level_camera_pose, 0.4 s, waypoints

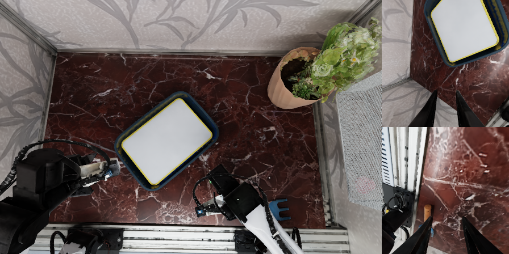R 131 740 -104, 4 99 -15, -31 16 94, 54. L -267 581 22, 14 87 47, 23 43 -87, 29. Camera 828, 0 98 20, 100 0 0
R533685224504599485469516594054 L433645255514587547523543413029

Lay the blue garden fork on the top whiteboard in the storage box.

R550688211533592480490525596054
